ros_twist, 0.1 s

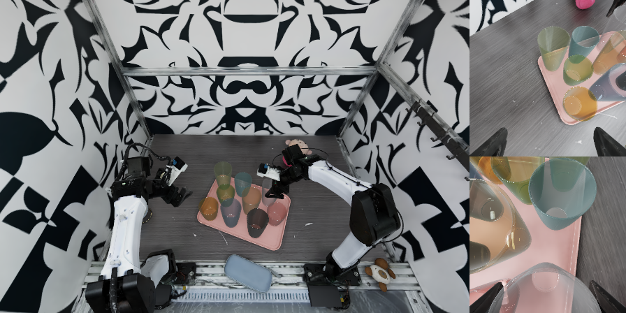R 314 -85 130, 10 57 -82, 98 -17 -1, 83. L 254 259 230, 52 -47 -71, -68 -74 0, 90. Camera -146 61 896, 63 0 -78, 0 -100 0

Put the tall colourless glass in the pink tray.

right_twist: {linear: {x: 0.002, y: -0.001, z: 0.004}, angular: {x: 0.00, y: 0.00, z: 0.00}}
right_gripper: {position: 0.090}
left_twist: {linear: {x: 0.000, y: 0.000, z: 0.000}, angular: {x: 0.00, y: 0.00, z: 0.00}}
left_gripper: {position: 0.090}
